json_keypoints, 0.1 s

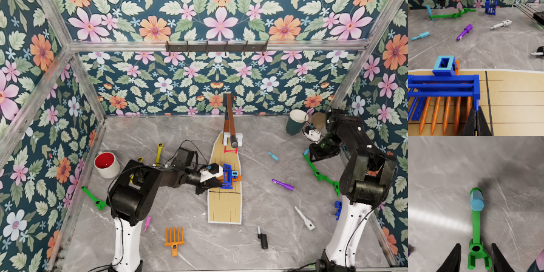R 440 -405 67, 9 3 -100, 30 -95 0, 36. L 331 5 51, -6 -91 -41, -100 7 0, 4. Camera -107 72 900, 63 -1 -78, -1 -100 0
{"right": {"points": [428.8, -408.8, 186.4, 431.3, -378.3, 67.1, 448.2, -431.2, 66.9]}, "left": {"points": [338.9, 113.8, 100.8, 319.3, 5.5, 51.5, 343.0, 3.8, 51.5]}}

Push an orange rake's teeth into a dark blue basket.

{"right": {"points": [429.5, -409.6, 177.4, 427.8, -379.7, 57.8, 444.9, -433.4, 57.4]}, "left": {"points": [338.7, 113.5, 100.9, 321.1, 5.1, 51.5, 341.0, 3.7, 51.5]}}
